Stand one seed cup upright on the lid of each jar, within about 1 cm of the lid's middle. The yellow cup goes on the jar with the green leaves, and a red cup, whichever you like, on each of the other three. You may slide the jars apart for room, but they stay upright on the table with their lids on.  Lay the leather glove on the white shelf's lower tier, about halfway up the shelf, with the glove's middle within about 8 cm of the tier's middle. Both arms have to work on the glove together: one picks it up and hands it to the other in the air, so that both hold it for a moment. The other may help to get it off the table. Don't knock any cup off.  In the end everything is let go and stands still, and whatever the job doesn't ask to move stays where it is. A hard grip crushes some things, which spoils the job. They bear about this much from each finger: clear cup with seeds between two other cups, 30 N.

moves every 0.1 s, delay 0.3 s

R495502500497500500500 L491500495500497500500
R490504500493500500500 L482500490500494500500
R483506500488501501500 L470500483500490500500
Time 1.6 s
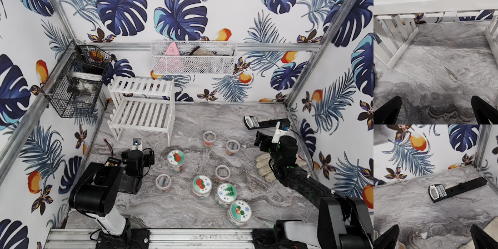C551 R595680382504534594598519489095 L444708377487543589599510510094

R479504501486502501500 L461497479501487500500
R482504501486503501500 L463494481502487500500
R484510498483504500500 L462494481502486500500
R484514496481505500500 L461495480502486500500
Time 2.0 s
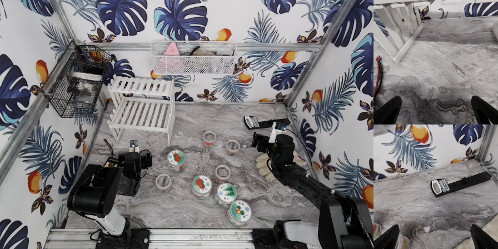C551 R589681382501542591598518490095 L437709373481545588598510516094

R483513496481504500500 L460497478501485500500
R480514495479504500500 L459498477501485500500
R478516494476505500500 L460498477501485500500
R484514494480505500500 L471498483501489500500
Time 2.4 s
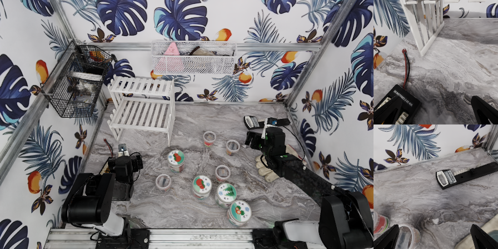C551 R582683383501556583598517487095 L425708367469543584595510530094

R482516492479505499500 L485498490501494500500
R482518489477506499500 L495498496
R475519491474505499500 L498498498
R475519490474505499500 L499498498
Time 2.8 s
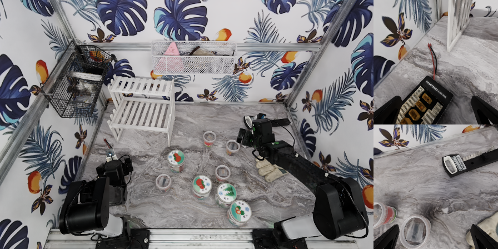C551 R574686383501571571597515483095 L415708361458543580590510542094

R485516488479505498500 L500498498
R489516485480505498500 L500498498
R490515486482504498500 L500498499
R488512490484503499500 L499500499
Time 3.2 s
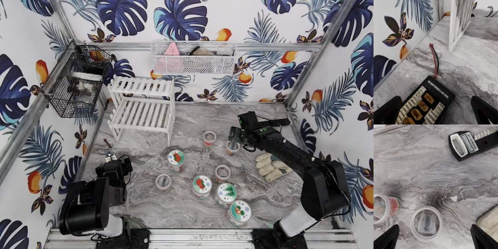C551 R565690384503585553597511478095 L415708361458543580590510542094

R489512490485502499500
R493508489489502499500
R495507491490502499500
R495507492490502499500
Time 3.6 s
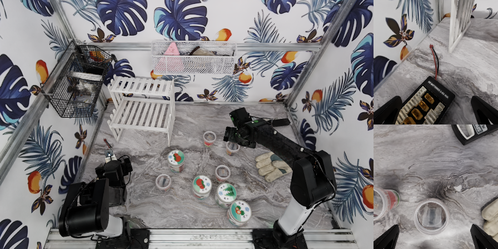C551 R561693383504591541596507474095 L415707361458542580590510542094

R493508494489501499500
R493509493489501499500
R494509492489501499500
R496506492492501499500
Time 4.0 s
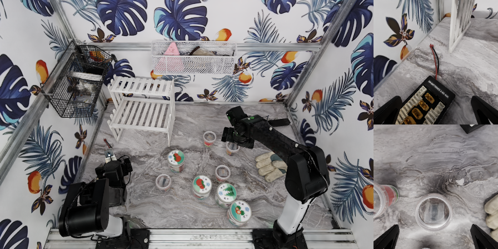C551 R560695383505594533596505472095 L415707361458543580590510542094

R498504493494501499500
R499502493496500499500
R499502494497500499500
R499501495
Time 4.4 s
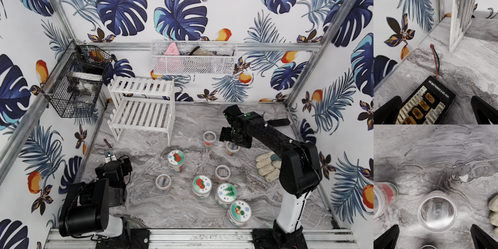C551 R559697382505596527596503471095 L415707361458542580590510542094

R499501496
R499501496
R499501498
hold
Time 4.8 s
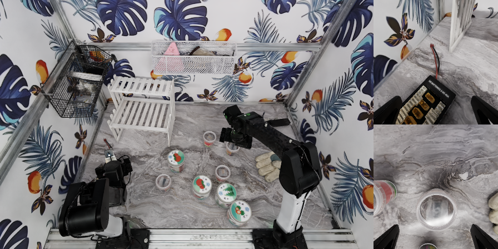C551 R558697381505597526596503471095 L415708361458543580590510542094

hold
hold
hold
hold
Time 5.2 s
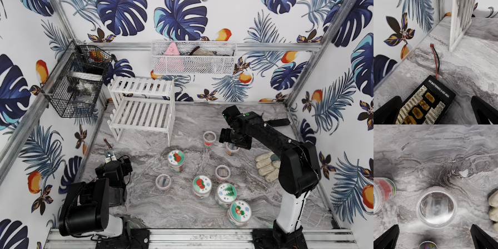C551 R558697380506597524596502471095 L415708361458543580590510542094

R502506504
R503512506
R504520508
R505524509
R506525507
R506523505
R506519505
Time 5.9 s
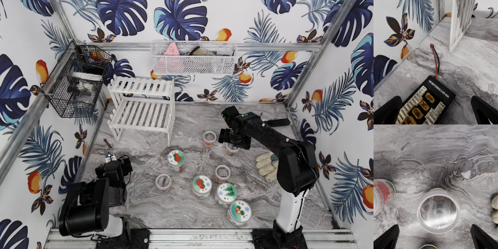C551 R557701382505597524596502471095 L415708361458543580590510542094

R505513504
R505513503
R505513502
R505516501
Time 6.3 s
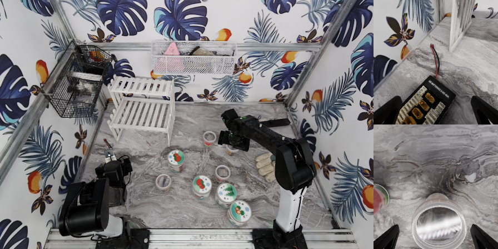C551 R558705383506597524596502470095 L415708361458543580590510542094

R505517501
R505515500
R505512500499499500495
R505508500499499500495
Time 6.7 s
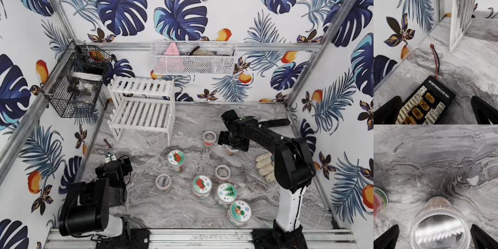C551 R558708384506597525596502471095 L415708361458543580590510542094

R504507499499499500494
R504507499499499500494
R503506499499499500494
R503506498499499500494
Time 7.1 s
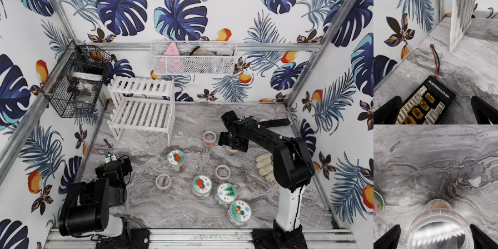C551 R559709384506597525596502470089 L415708361458543580590510542094

R502505498499499500494
R501502499500499500494
R500500500500500500494
R500499501501500500494
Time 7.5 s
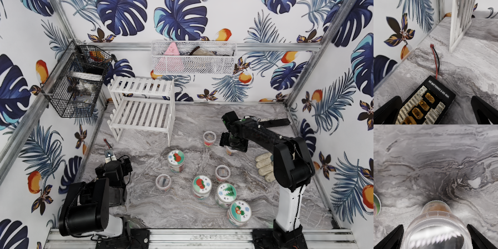C551 R560711384506597524596502471080 L415708361458543580590510542094

R500499500500500500494
R500499500500500500494
R500499500500500500494
R500499500500500500494
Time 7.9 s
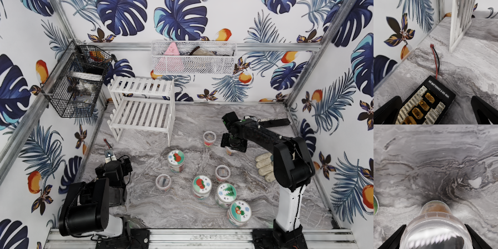C551 R559711384505597524596502472072 L415708361458543580590510542094

R500499499500500500495
R500499500500500500495
R500499500500500500507
hold
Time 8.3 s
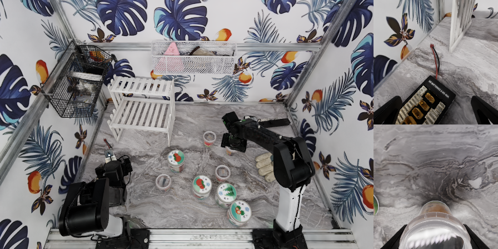C551 R560711384505597524596502472070 L415708361458543580590510542094

hold
hold
R500489495
R500479491500501500500
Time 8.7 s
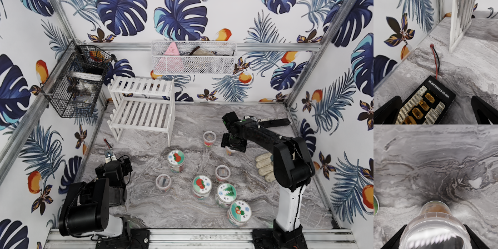C551 R560711384505597524596502472070 L415708361458543580590510542094

R499463477
R498447466
R493437455503502501500
R491438447503502501500
R493454445501503500500
R496467448499504498500
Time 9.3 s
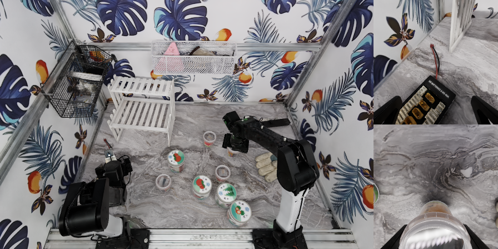C551 R559701377505597524596502472070 L415708361458543580590510542094

R497475452499505498500
R496479454500505498500
R495479454501505498500
R494479454502505498500
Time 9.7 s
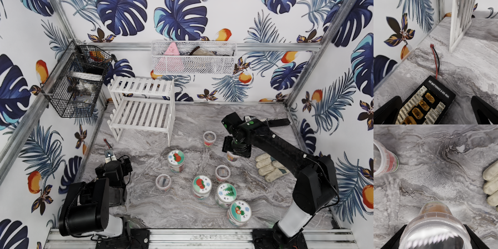C551 R554689362504597524596503473070 L415708361458543580590510542094

R493483454502506498500
R494487454502506498500
R494489454502507498500
R494491456502507499500
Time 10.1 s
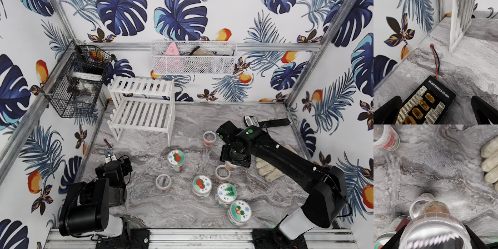C551 R549684348504597523596502473070 L415708361458543580590510542094

R495493459503507499500
R497495464503508499500
R500495470503508499500
R502495477503507499500
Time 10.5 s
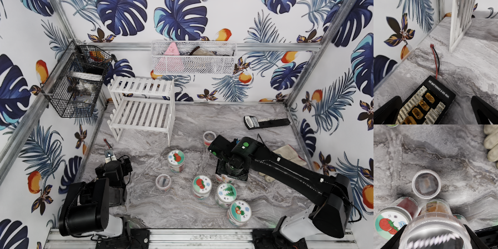C551 R544682333504597523596502473070 L415708361458543580590510542094

R504495482503506499500
R505495485504505499500
R505495487504505499500
R505495489504504499500
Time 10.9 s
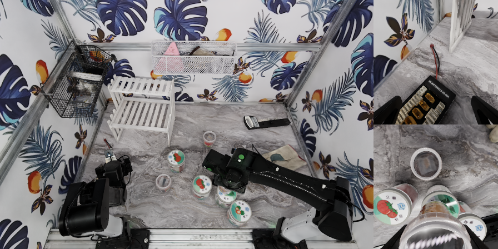C551 R541683325505597522595502470070 L415708361458543580590510542094

R506494491503504499500
R506494492503503499500
R506495491503503499500
R506495492503502499500
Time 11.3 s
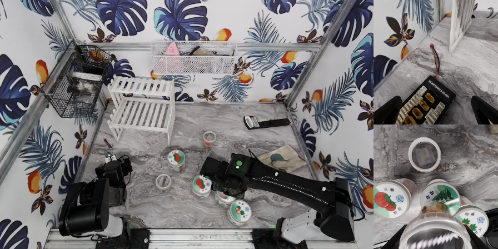C551 R540683321506597523595502468070 L415708361458543580590510542094

R507495495503502499500
R508494498503502499500
R508494499503502499500
R508494499503502499500
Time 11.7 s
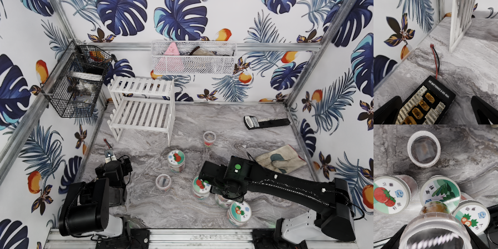C551 R539683319506597522595502467070 L415708361458543580590510542094

R508495499503501499500
R506497500
R503499501
hold
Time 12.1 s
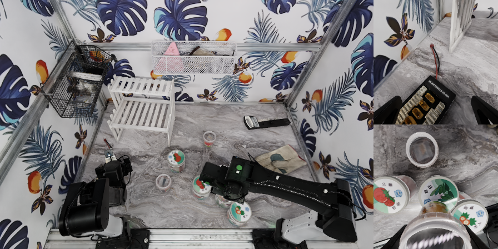C551 R540682318506597524594502466070 L415708361458543580590510542094

hold
hold
hold
R501503504
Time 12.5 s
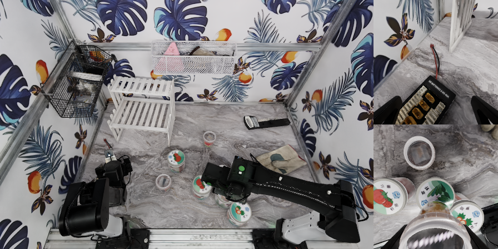C551 R541682318507596525594502466070 L415708361458543580590510542094

R503505508
R505508513
R505509515
R503507513
R500507510
R498507507501498502500
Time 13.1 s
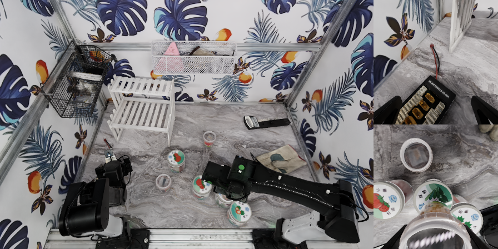C551 R544684320509596525593500464070 L415708361458543580590510542094

R497507506501498502500
R497505505501498503500
R497505505501499503500
R497506505
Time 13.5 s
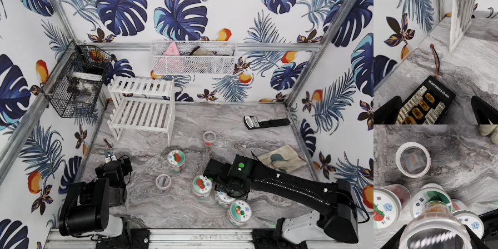C551 R544687322510597524594499465070 L415708361458543580590510542094

R497505504
R497504504
R497501504
R497500504
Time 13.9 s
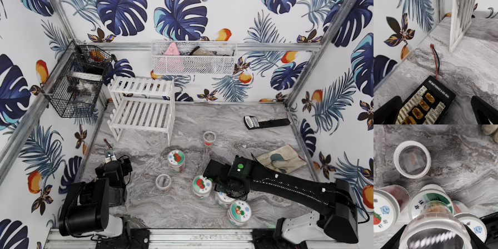C551 R545689322510597524594499465070 L415708361458543580590510542094

R497500503
R497500503
R498500503
R498499502
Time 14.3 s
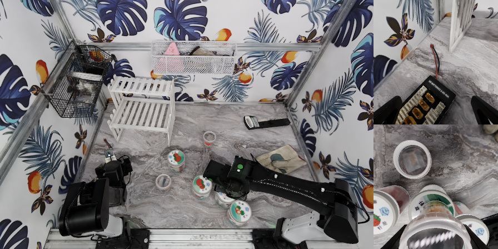C551 R544689322509596525594500465070 L415708361458543580590510542094

R499499501
R499499500
hold
hold
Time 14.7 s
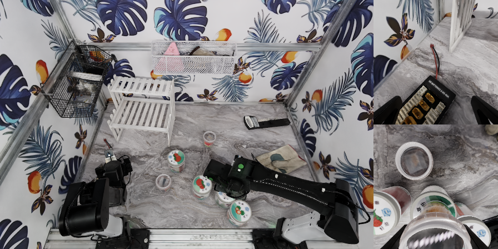C551 R544689323508596525594502466070 L415708361458543580590510542094

hold
R499500499499500500519
R499500499499500500519
R500500499499500500512
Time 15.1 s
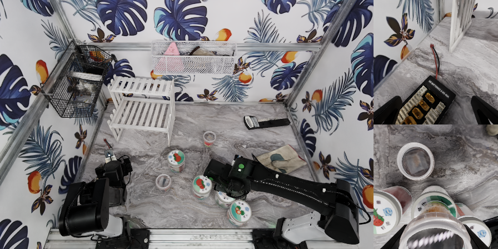C551 R544689323507596526594502466070 L415708361458543580590510542094

hold
hold
hold
R499493499498498500500
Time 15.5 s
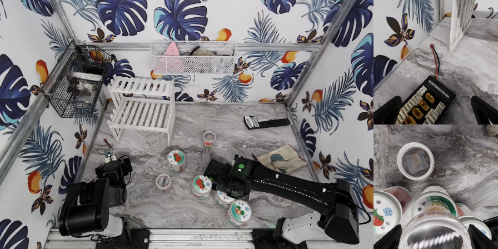C551 R544689323507596526594502466088 L415708361458543580590510542094

R498486500497495500500
R499484508494492501500
R499487516493489502500
R502500526491488501500
